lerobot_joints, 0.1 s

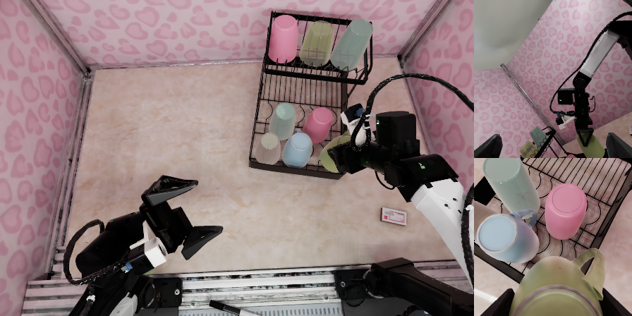R joints 9 71 55 -36 -7 -9, 327 -232 174, 56 22 -80, 35 -94 0, 74. L joints -19 43 14 74 54 5, 139 107 368, 12 -90 41, -68 -37 -63, 90. Camera 27 52 860, 38 -1 -93, -4 -100 -1
{"right_j1.pos": 8.7, "right_j2.pos": 71.0, "right_j3.pos": 54.7, "right_j4.pos": -36.1, "right_j5.pos": -7.2, "right_j6.pos": -9.2, "right_grip.pos": 82, "left_j1.pos": -19.4, "left_j2.pos": 43.3, "left_j3.pos": 14.4, "left_j4.pos": 73.8, "left_j5.pos": 54.5, "left_j6.pos": 4.7, "left_grip.pos": 100}

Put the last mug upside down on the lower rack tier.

{"right_j1.pos": 10.1, "right_j2.pos": 76.1, "right_j3.pos": 55.4, "right_j4.pos": -30.3, "right_j5.pos": -6.1, "right_j6.pos": -7.6, "right_grip.pos": 37, "left_j1.pos": -19.4, "left_j2.pos": 43.3, "left_j3.pos": 14.4, "left_j4.pos": 73.9, "left_j5.pos": 54.5, "left_j6.pos": 4.7, "left_grip.pos": 100}
